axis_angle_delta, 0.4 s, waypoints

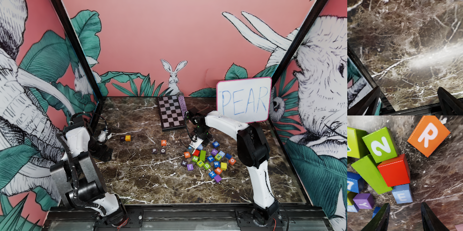R 353 -82 41, 0 -7 -100, 65 76 -6, 49. L 248 424 100, 8 -3 -100, -34 -94 0, 92. Camera -123 87 863, 64 -2 -77, -1 -100 2

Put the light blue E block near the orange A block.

right position: -0.3 -0.1 -0.7; rotation: 0.37 0.08 0.93 8.7; gripper: 4.9
left position: 0.0 0.0 0.0; gripper: 9.3
